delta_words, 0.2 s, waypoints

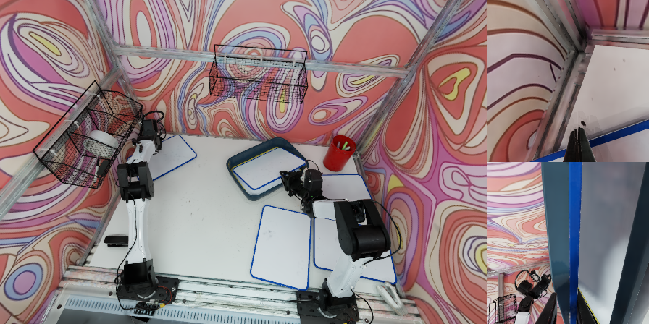R 191 782 561, -47 36 81, 18 93 -31, 18. L -468 851 796, -48 67 57, 88 38 29, 0. Camera 881, 2 78 63, 100 -3 0

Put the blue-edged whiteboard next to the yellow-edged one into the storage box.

R left 6 up 4 near 2 tipnear 9 ccw 1 tipright 6 open 15 L right 0 tipaway 1
